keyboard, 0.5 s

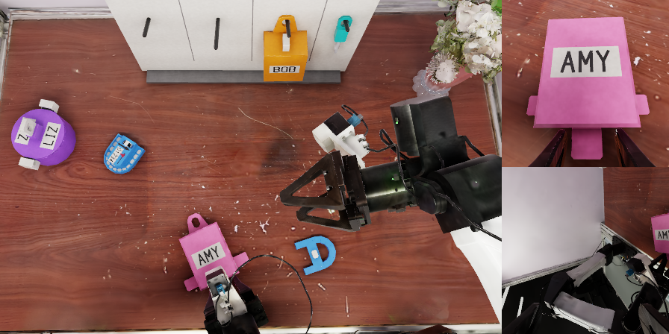R 69 546 85, -94 30 -15, 32 94 -13, 90. L -43 823 -39, -31 71 63, 91 2 42, 45. Camera 859, 1 97 24, 100 -1 0

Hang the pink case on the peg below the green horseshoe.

L> d4 r12 s8 k4 l2
